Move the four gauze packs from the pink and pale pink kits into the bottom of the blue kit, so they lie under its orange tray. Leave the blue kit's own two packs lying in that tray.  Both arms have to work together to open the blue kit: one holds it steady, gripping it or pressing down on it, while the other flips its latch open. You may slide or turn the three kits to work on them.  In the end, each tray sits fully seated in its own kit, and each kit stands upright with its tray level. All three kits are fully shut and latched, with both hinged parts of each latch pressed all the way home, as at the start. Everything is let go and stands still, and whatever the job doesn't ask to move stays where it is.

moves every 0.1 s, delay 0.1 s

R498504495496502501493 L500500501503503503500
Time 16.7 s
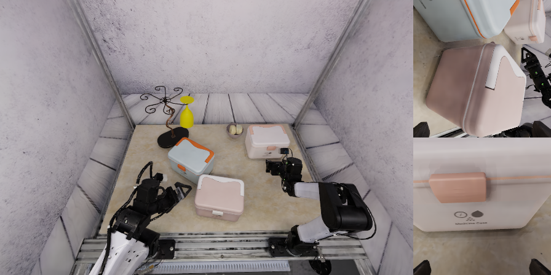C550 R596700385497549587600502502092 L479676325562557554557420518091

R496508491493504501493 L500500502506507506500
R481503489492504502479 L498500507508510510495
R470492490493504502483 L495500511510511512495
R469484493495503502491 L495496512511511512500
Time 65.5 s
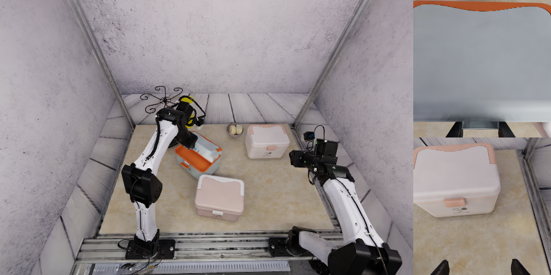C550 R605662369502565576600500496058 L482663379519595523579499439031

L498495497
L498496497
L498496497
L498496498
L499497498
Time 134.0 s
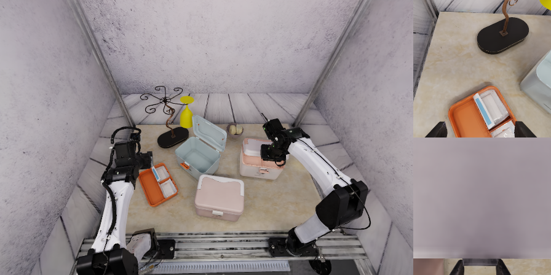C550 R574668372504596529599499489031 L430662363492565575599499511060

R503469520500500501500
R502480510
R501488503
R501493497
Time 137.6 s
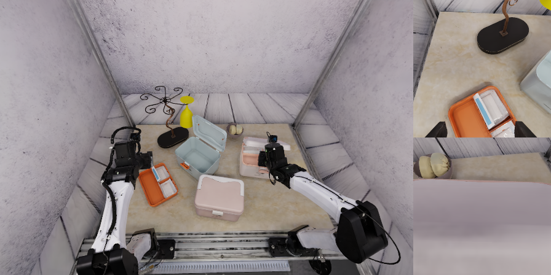C550 R576675381509556582600498490046 L430662363492565575599499511060

R503463538505499500500
R502467540
R503473543
R502476543501498500500
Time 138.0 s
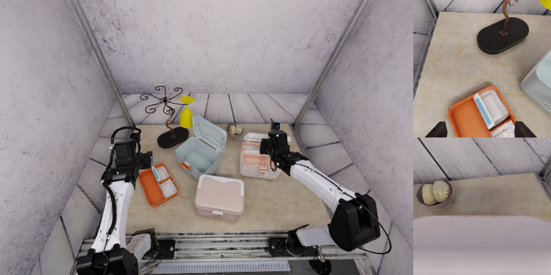C550 R578663394510553584599499489046 L430662363492565575599499511060

R501484534
R501488532502499500500
R502489533
R501491527
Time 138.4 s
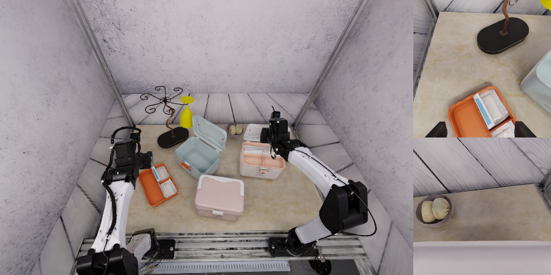C550 R579659406511553584599499488046 L430662363492565575599499511060

R500493517
R498496507
R498497505
R497500498500499501500
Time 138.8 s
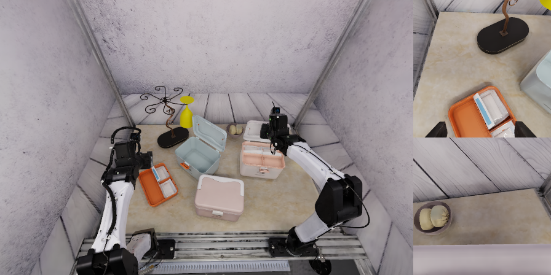C550 R579658407511553584599499488046 L430662363492565575599499511060

R497502490498500501500
R495503476495500501500
R494503462494500502500
R493502454493500502500
R493502453493501502505
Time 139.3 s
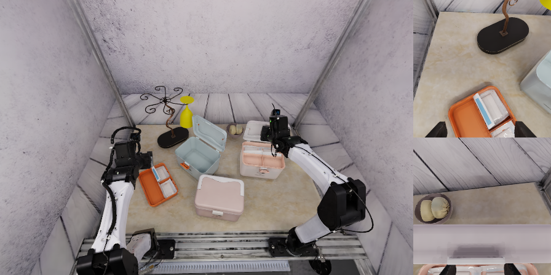C550 R578658399509557582599499489046 L430662363492565575599499511060

R496505458493502501505
R498510462493502500500
R500512467493503500500
R500510473494503500500
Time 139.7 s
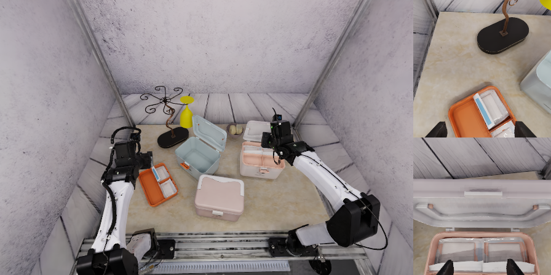C550 R576657388508561579600500490050 L430662363492565575599499511060

R501508481496503500500
R501507483496502500500
R501507484497502500500
R500505484497502500500
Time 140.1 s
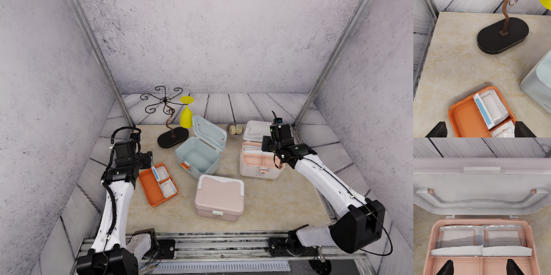C550 R576658384508564577599500490050 L430662363492565575599499511060

R500504484
R500504485
R501504485
R501505487
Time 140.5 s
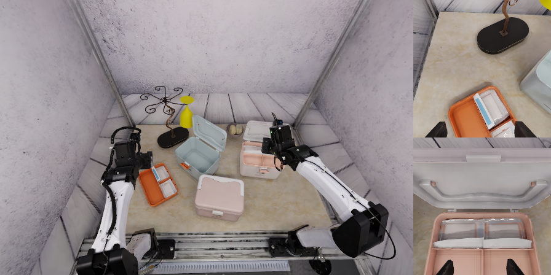C550 R575658381507564576599500490050 L430662363492565575599499511060

R502505491
R502505493
R502505495
R502505495
